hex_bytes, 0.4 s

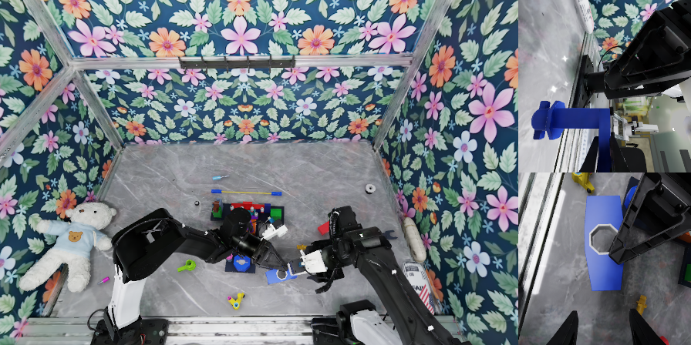R 127 763 263, -50 86 6, -24 -20 95, 47. L 59 775 268, 86 13 -50, 2 -98 -21, 10. Camera 883, -1 78 62, 100 1 0

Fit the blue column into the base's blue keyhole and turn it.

80781E9047FD7FE8067E37F97FB800800800800FFF
